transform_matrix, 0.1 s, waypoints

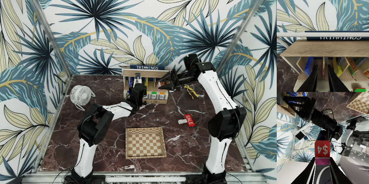R 384 -67 315, -8 95 -29, -96 -15 -24, 30. L 526 39 174, 98 -4 -20, -4 -100 1, 23. Camera -115 58 879, 62 -2 -78, -1 -100 2
right matrix: 0.274 -0.959 -0.077 0.384 -0.257 -0.150 0.955 -0.067 -0.927 -0.241 -0.288 0.315; gripper: 0.030
left matrix: 0.199 -0.043 0.979 0.526 -0.002 -0.999 -0.044 0.039 0.980 0.007 -0.199 0.174; gripper: 0.023

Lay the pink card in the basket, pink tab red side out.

right matrix: 0.270 -0.959 -0.081 0.384 -0.261 -0.153 0.953 -0.067 -0.927 -0.236 -0.291 0.314; gripper: 0.020
left matrix: 0.193 -0.045 0.980 0.530 -0.010 -0.999 -0.044 0.039 0.981 -0.001 -0.193 0.170
